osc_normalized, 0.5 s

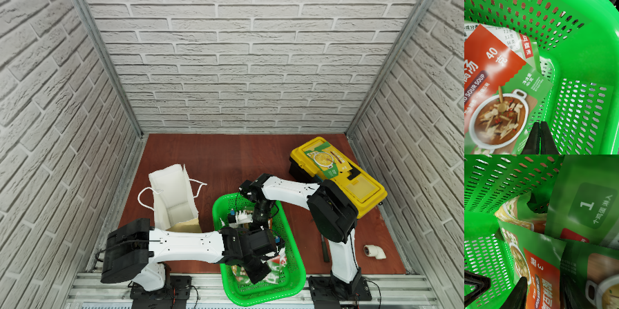R 139 -16 54, -61 22 -76, 77 -8 -64, 34. L 36 -42 81, -13 -47 -87, -84 -41 35, 0. Camera -121 59 883, 63 1 -78, 1 -100 0

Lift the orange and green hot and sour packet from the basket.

[0.000, 0.000, 0.000, 0.000, 0.000, 0.000, 0.22, -0.013, -0.071, -0.231, -0.001, 0.025, -0.002, 1.00]
